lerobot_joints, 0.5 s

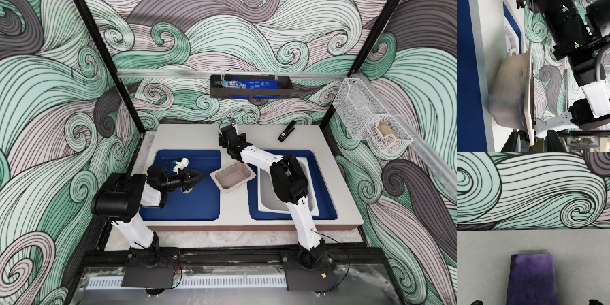R joints 37 132 103 -4 31 19, 551 0 151, 89 1 -45, 1 -100 0, 92. L joints -1 98 21 71 71 -83, 293 137 160, 30 -95 -3, -1 -4 100, 24. Camera -142 21 857, 63 -1 -77, 2 -100 2
{"right_j1.pos": 36.8, "right_j2.pos": 132.0, "right_j3.pos": 103.1, "right_j4.pos": -4.0, "right_j5.pos": 31.4, "right_j6.pos": 18.9, "right_grip.pos": 100, "left_j1.pos": -1.3, "left_j2.pos": 97.8, "left_j3.pos": 20.7, "left_j4.pos": 71.1, "left_j5.pos": 70.5, "left_j6.pos": -83.2, "left_grip.pos": 26}

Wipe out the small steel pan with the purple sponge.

{"right_j1.pos": 36.8, "right_j2.pos": 132.0, "right_j3.pos": 103.1, "right_j4.pos": -4.0, "right_j5.pos": 31.4, "right_j6.pos": 18.9, "right_grip.pos": 100, "left_j1.pos": -0.9, "left_j2.pos": 100.7, "left_j3.pos": 18.7, "left_j4.pos": 77.8, "left_j5.pos": 71.0, "left_j6.pos": -86.5, "left_grip.pos": 25}
